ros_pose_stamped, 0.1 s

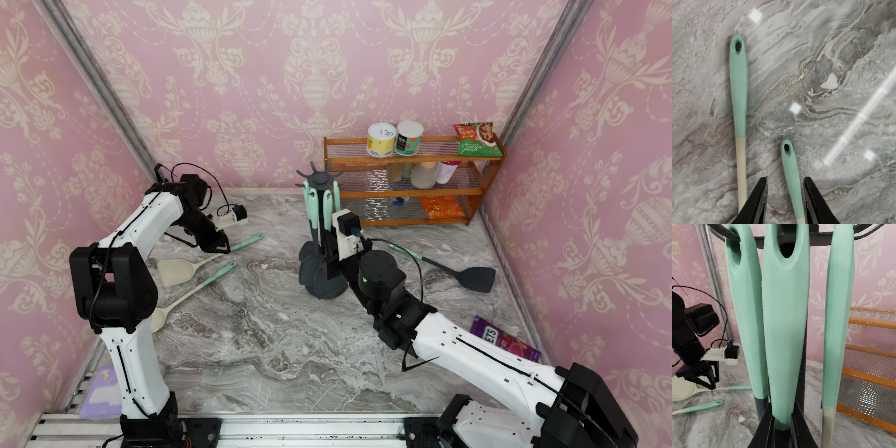R 337 -38 297, 87 50 -3, 49 -87 -4, 12. L 441 267 90, 10 -25 -96, -83 -56 6, 27. Camera -47 -55 795, 63 0 -78, 0 -100 0
right_pose: {position: {x: 0.3370, y: -0.0378, z: 0.2968}, orientation: {x: -0.697, y: -0.169, z: -0.669, w: 0.194}}
right_gripper: {position: 0.0122}
left_pose: {position: {x: 0.4409, y: 0.2666, z: 0.0897}, orientation: {x: 0.877, y: -0.461, z: 0.100, w: 0.087}}
left_gripper: {position: 0.0273}

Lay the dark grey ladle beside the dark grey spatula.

right_pose: {position: {x: 0.3309, y: -0.0461, z: 0.3073}, orientation: {x: -0.694, y: -0.164, z: -0.676, w: 0.186}}
right_gripper: {position: 0.0000}
left_pose: {position: {x: 0.4255, y: 0.2453, z: 0.1157}, orientation: {x: 0.881, y: -0.429, z: 0.176, w: 0.096}}
left_gripper: {position: 0.0279}
